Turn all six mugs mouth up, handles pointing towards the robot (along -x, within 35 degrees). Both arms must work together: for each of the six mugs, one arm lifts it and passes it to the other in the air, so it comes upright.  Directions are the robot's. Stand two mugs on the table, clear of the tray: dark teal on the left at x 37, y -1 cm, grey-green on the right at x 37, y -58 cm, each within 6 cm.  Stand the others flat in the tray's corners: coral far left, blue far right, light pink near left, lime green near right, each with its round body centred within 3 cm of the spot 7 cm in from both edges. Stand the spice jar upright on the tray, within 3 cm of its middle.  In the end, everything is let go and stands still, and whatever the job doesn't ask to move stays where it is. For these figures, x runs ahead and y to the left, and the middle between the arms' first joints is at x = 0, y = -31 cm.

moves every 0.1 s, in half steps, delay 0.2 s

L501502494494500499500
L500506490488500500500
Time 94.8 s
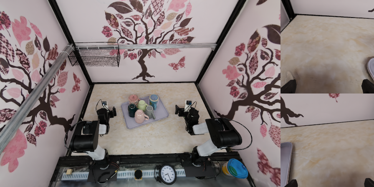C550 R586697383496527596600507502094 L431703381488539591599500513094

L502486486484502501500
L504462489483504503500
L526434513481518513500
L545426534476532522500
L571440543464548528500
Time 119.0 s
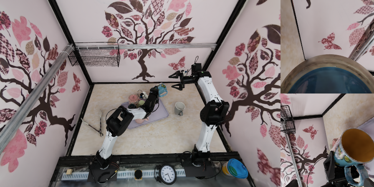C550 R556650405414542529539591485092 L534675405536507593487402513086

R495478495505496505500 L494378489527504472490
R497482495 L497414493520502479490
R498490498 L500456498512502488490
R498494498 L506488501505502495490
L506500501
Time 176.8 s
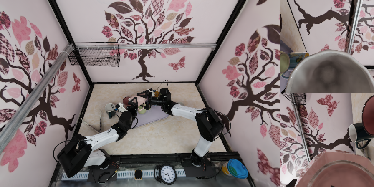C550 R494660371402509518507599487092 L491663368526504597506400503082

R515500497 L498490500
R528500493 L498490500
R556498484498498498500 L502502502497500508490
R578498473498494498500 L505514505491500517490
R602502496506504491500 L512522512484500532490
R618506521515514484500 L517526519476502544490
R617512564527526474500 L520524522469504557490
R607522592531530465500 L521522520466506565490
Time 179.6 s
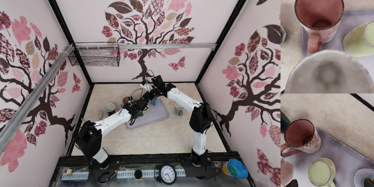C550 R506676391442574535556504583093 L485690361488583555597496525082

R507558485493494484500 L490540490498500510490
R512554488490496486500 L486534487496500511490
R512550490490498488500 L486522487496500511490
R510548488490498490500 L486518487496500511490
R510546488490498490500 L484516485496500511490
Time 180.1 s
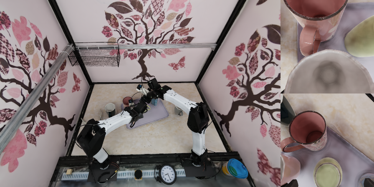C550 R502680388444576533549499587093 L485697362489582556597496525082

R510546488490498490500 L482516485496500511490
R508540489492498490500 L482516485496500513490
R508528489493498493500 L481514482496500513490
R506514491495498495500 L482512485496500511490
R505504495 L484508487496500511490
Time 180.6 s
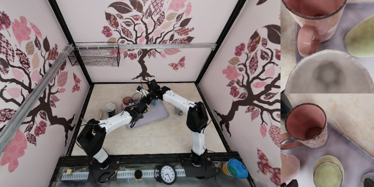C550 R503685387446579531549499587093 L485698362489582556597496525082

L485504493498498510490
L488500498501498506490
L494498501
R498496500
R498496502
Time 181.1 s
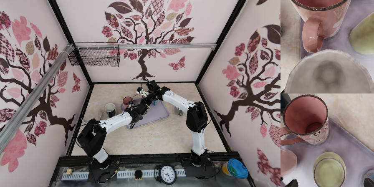C550 R504686386448580529548500588093 L484699360486583554597500525082

R498496502
R498496502
R498496502
R498496502
R498496502
R493502507503500505500 L500512500497500504490
R490510512507500507500 L498524498495500505490
R488542512507500505500 L500522498495500505514
R489576506 L500516498495500503512
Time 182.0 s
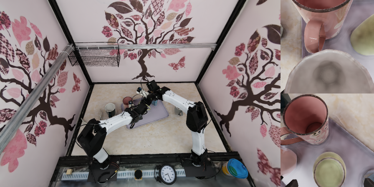C550 R503686386447580529548500588093 L483699360484583554597502525082

R489594502500500502500 L500508498496500499510
R487596504500502500500 L503504496
R486574508502502502500 L503506496
R488554508502502502500 L503506496
R489532504 L503506496
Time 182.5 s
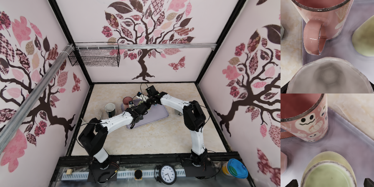C550 R503702386448581528548500588093 L483700360483582555597503525093

R491522503 L503506496
R494516497 L503506496
R494512497 L503506496
R497510495 L505506495
R497510495 L505506495
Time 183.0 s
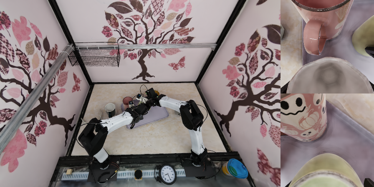C550 R503707387448580529548500588093 L483700360483582555597503525093

R497506495498502500466 L504484489498502498500
R496500497500502500466 L503462482
R498498498500502500481 L499438469500500500500
R500500500500502500482 L495416459500498500500
R501494494496502497482 L500382453505494495500
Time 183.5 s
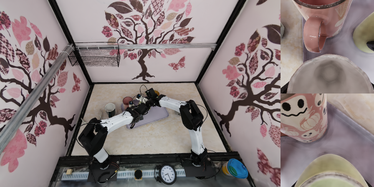C550 R502707387447580529548500588078 L483700359483583553597504525093

R504488491494502497482 L501360451510490492500
R500458488490504498490 L519368463528488466500
R499430484486506501490 L529386473546486445500
R497400493474520518490 L527440487550484436500
R493374507467534535490 L530478503551484432500
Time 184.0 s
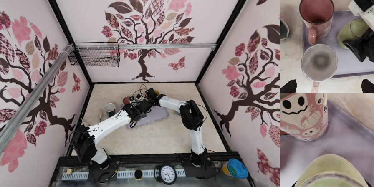C550 R503707387448581528548501588078 L489678354491581557597494524093

R495366515459544549490 L535502522549482432500
R505366519452550554490 L545500532549484430500
R515368519447554556490 L550476539552484424500
R518364515443552557490 L551456542553486420500
R513358508443550559490 L549436543554486416500
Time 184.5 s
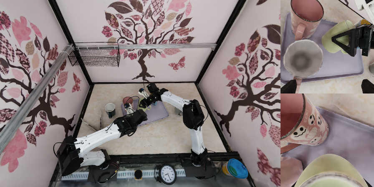C550 R504696387443580518564531570078 L493678351513562577585453524093

R511348504443548559490 L545424543552486416500
R514344501443544559490 L541412542552486416500
R518336499443542559490 L539408542549488417500
R523330498441540558490 L537404541549488417500
R525328496439538558490 L533396541549490417500
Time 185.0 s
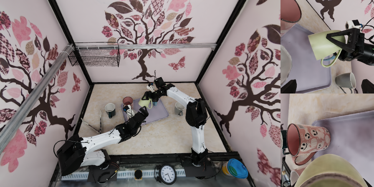C550 R510687390430571510571567524078 L501674358527532591557419512093

R528332493441534556490 L529396544547490419500
R528336489446530553490 L525400543546492423500
R527346487455522547490 L520412544540492434500
R525354486466516543490 L516416546537492442500
R517368485483508536490 L505426538529494454500
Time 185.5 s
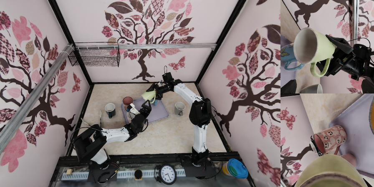C550 R516674393418557506554581477078 L510667365530504595526404496093

R513384482495504528490 L499444530521496465500
R506396481504500521490 L491458517514498476500
R501402482511496518490 L490468508511498484500
R501406482513496517490 L492476501508500487500
R501408484515496517490 L494480501508500489500
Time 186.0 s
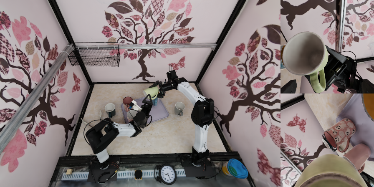C550 R520667394412548505541579454078 L514660373525487596506401485093

R501410486517496517490 L494482501506500491500
R501410486518494515490 L494484501506500491500
R501416486518494513490 L494484501505500493500
R501436492514496511490 L496488501503500494500
R501468494509498506490 L498494500
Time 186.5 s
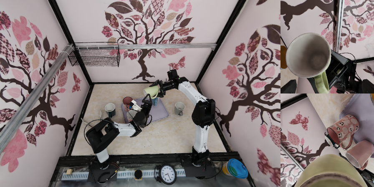C550 R520663393411546505538580454078 L513658373524484596503402483093

hold
R499516506
R499522506
R499522506
R499522506
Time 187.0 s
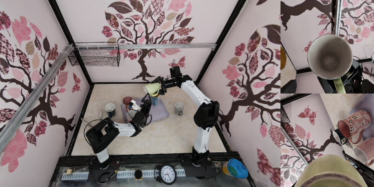C550 R520652392408540507534585461078 L513657374523482596501402481093

R499520506
R499518504
R499516504
R499516504
R499514504
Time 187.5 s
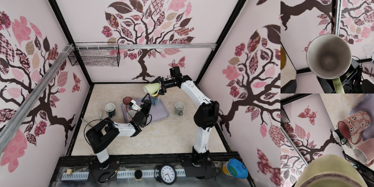C550 R520653392408540507534586461078 L513657374523482596501402481093

R499512504
R499510504
R500506502
hold
hold
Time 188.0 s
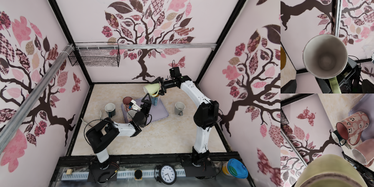C550 R520654392409541507535585460078 L513657374523482596501402481093

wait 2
L504500509
L509504518500504500500
L513502541
L515508562497502504500
L518512570
L519510564497500506500
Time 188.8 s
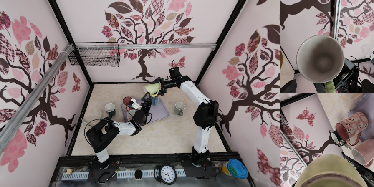C550 R520655392409541507535585460078 L513655377524481595500402480093

R499498496 L517506554
R499500494 L514498545
R499500494 L508496532500500498500
R499498496 L506496523
R499498496 L503498515
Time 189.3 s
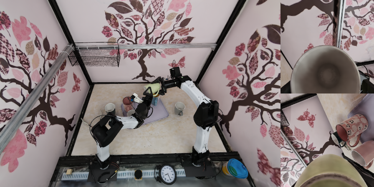C550 R521655393409541508535585460078 L516656387524483596502402482093

L504500511
L503500509
L503500509
L501500508
L501500508
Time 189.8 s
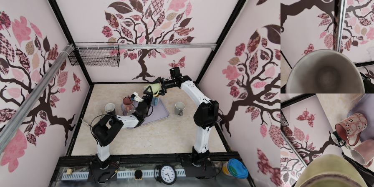C550 R521655393409541508535584459078 L516655389524484596502402483093

R498496500 L501500506
R498496502
R500496502
R500496502
R500496502
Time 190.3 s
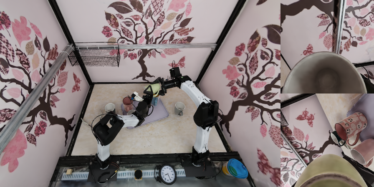C550 R521655392409541507535584459078 L516655390524482596501402481093

R500496502
R500496502
R500496502 L500502500500500500469
R500496502 L500502500500500500469
L501494496502500498482
L501496496502500498482
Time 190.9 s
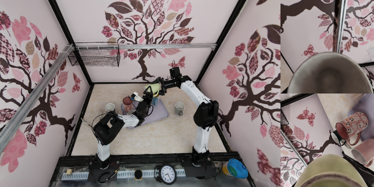C550 R521655392409541507535585460078 L516656391523483596502402482081

L501496496502500498482
R502500502500500500516 L501496496
R502500502500500500516 L501496496
R502500502500500500514 L498496498
R502508500 L496490497
R502510500 L496490497
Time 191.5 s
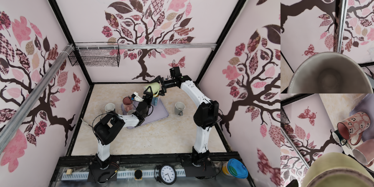C550 R520654393408539507534586461092 L516657391523483596502402482081

R502510500 L498490498
R516504499 L496490497
R529498495 L496492497
R549490486494498497500 L496490497
R569484480491498496500 L498492498
R585470471493500493500 L506502503496500509490
R588468463492504488500 L515516509492500521490
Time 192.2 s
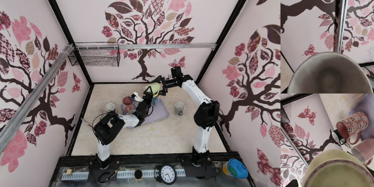C550 R524652392408540507535586462092 L516657391523483596502402482081

R560460415495500483500 L536532517485502540490
R532448370498494477500 L555540524478504555490
R518438333505492472475 L575538526476508567490
R515438316510490469475 L588544522472512576490
R523464317508492467486 L587556514470516586490
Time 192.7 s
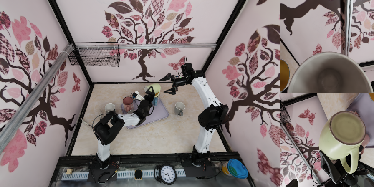C550 R537641384411545509539585465087 L519659393525492597518402487081

R529490328504494464500 L582566505467518592490
R536516336505492460500 L566570494467520594490
R540528336507490459500 L555568486467522594490
R547542340512488455500 L541566475469526594490
R555550341516486454500 L532562467469526592490
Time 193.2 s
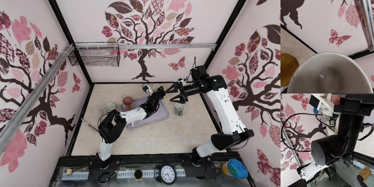C550 R539628349418556510554582482068 L535663395532518593559419495081

R561566352525480452500 L520560457469528592490
R565578365532476449500 L511558449469530592490
R558592395538468448500 L501558439470534590490
R550596424543462451500 L492558432472536590490
R525598462549458456500 L486560430475536585490
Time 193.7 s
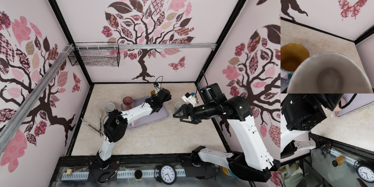C550 R546632316429570510570570510068 L543668390532546583589455491081

R502592488554454461500 L483560434476536579490
R462584507556452469500 L488572451483526558490
R438576515561452478500 L495580469489518541490
R411570506559452488500 L491598480493510527490
R395566497558452496500 L486616487492504521490
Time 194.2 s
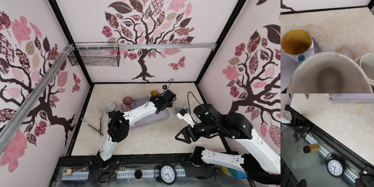C550 R547648301441580506569546556068 L545674380527565571596489474081

R382566477555454502500 L486616489493502517490
R375570459552456505500 L489600494496500513490
R381570436547458510500 L494572499499500508490
R388568425544460514500 L494556499499498506490
R410566415538462517500 L494542497499498506490
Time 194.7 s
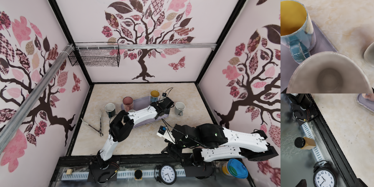C550 R527664290442582504538523590068 L543693378522571567595498470081

R423568409534464516500 L492536497499498508490
R445566421528472513500 L488530498498498510490
R459562432524478512500 L484528499496496509490
R475550467519492507500 L482526499496496511490
R485544491515500505500 L482524499496496511490
